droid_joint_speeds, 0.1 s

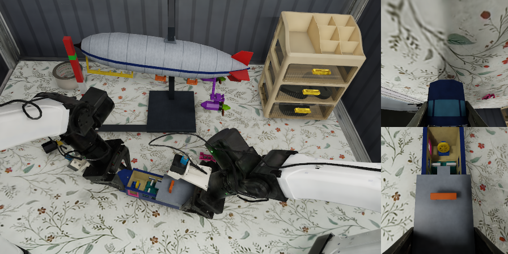R joints 46 76 36 -14 -17 -22, 181 -41 66, 16 60 -78, 96 -28 -2, 66. L joints -24 92 57 -50 28 -99, 227 120 64, -13 -46 -88, 96 -27 0, 42. Camera -122 2 696, 63 -6 -78, -4 -100 5

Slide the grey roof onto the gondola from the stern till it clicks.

[0.03, 0.09, 0.06, 0.04, 0.02, 0.03, 0.38, 0.01, 0.01, -0.01, 0.01, 0.02, 0.03, 0.64]
